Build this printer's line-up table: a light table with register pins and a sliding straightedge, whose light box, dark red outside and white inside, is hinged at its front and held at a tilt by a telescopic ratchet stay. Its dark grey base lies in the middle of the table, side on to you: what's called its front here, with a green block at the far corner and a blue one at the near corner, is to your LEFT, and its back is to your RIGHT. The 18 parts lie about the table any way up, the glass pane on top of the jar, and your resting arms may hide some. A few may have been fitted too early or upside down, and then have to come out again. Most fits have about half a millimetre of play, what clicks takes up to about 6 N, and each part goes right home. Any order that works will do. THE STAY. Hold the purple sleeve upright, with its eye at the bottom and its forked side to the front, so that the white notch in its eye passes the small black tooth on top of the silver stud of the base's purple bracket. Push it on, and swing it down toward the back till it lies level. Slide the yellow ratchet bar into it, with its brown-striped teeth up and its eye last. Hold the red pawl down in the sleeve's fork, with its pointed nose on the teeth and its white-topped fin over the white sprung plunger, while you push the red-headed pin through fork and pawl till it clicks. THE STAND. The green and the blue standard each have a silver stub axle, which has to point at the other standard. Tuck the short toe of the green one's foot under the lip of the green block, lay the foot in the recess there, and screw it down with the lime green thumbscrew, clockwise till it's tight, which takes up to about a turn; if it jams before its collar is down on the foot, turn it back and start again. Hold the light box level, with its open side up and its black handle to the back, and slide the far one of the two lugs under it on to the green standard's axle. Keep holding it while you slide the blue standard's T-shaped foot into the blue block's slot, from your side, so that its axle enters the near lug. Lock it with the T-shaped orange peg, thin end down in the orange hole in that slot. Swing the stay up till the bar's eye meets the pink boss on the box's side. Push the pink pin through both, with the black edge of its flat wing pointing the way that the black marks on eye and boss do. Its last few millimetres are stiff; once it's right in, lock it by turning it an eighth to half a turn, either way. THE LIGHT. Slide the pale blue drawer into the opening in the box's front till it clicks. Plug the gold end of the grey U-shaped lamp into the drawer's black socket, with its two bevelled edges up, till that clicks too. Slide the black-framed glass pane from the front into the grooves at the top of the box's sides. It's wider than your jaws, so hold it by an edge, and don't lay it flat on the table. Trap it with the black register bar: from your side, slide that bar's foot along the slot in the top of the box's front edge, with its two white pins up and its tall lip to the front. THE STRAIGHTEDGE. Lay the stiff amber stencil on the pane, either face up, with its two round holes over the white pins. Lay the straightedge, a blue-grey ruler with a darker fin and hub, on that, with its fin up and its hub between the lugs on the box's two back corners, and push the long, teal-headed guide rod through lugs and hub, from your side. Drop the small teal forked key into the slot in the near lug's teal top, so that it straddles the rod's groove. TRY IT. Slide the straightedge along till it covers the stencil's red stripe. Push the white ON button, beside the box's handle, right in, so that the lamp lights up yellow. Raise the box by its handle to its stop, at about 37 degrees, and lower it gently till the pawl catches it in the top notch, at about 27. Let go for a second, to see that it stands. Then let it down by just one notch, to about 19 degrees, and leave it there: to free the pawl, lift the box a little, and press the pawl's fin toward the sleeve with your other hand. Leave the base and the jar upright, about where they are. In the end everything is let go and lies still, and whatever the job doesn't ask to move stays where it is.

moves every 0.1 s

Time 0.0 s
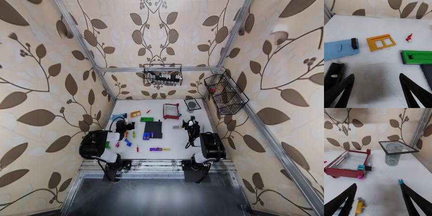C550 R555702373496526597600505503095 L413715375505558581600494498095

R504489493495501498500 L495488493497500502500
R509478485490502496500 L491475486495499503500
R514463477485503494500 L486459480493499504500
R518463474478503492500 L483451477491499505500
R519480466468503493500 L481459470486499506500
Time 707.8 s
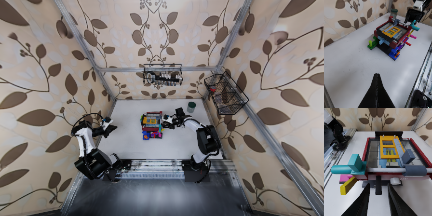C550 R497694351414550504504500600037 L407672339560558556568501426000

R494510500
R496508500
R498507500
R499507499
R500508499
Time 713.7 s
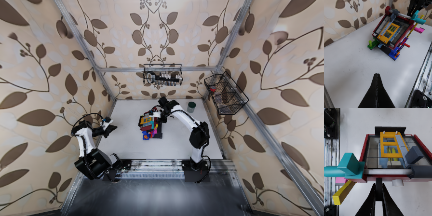C550 R487679352452588502505500600012 L407672339560558556568501426000

R502503501500500506490
R502503501500500506490
R503503501500500506490
R503503501500500507490
R503503500500499507490
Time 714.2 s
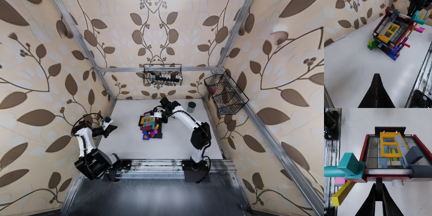C550 R488680352449586502505500600012 L407672339560558556568501426000

R502503500500500506490
R500502500500500505490
R500502500500500504490
R500502500499500504490
R500502500499500504490
R500502500499500504490
R500502500500500504490
R500502500499500504490
R500501500500500502526
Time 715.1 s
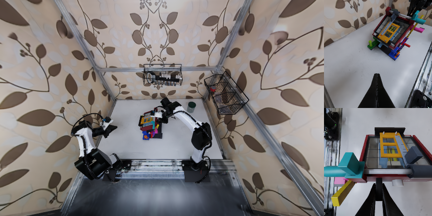C550 R488680352447585503505500600014 L407672339560558556568501426000

R500500500500500500526
R501500499499500500520
R502501497
R502500497
R502499497
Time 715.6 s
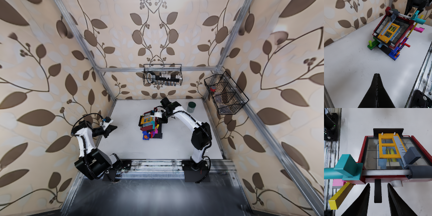C550 R487680352447585503506499600037 L407672339560558556568501426000

R502499497
R502499497
R502499497
R502499498
R501498498
R501498499
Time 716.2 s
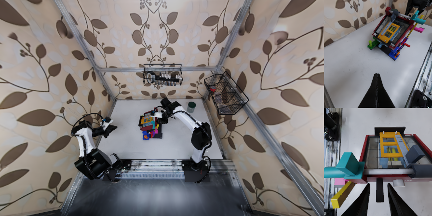C550 R488680352447585502505501600037 L407672339560558556568501426000

R500498500
R500498501
R500498501
R500498501
R500498501
R500498501
R500498501
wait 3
L506504500497507508500
L512507500495514517500
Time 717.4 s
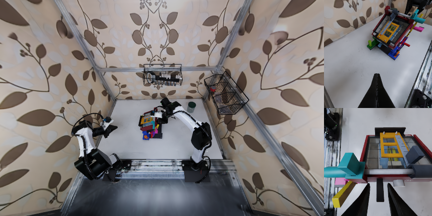C550 R488680352447585502505501600037 L408672339560560553565502424000

L517511500494521527500
L516514501495523533500
L513517502497522537500
L509517503500520538500
L506516505505516538500
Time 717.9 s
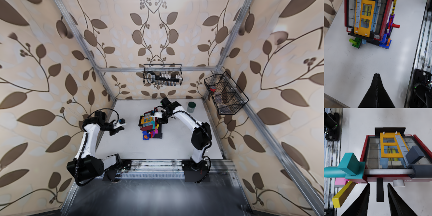C550 R488680352447585502505501600037 L420678337549583528528515405000

L504513508510514537500
L504511510514513536500
L504513511516511534500
L505515512518510533500
L506513515522509531500
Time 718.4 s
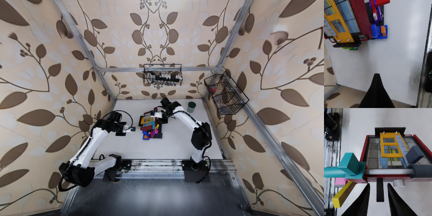C550 R488680352447585502505501600037 L428683335520593531490533406000

L507509518527508528500
L509506520530507526500
L512504522535506522500
L516502524539506519500
L520502525544505513500
